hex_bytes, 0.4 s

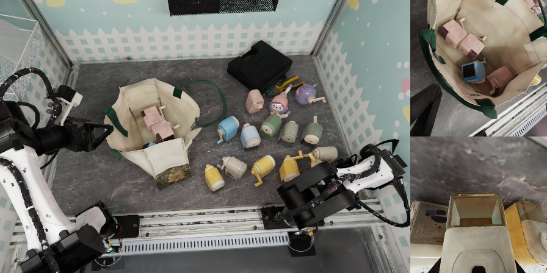R 387 784 304, -24 87 44, -89 -1 -46, 46. L -279 565 344, 59 53 61, 81 -41 -42, 95. Camera 873, 0 87 49, 100 0 0

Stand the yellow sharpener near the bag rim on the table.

83C7F989D7CD824809FAB800800800800800800001
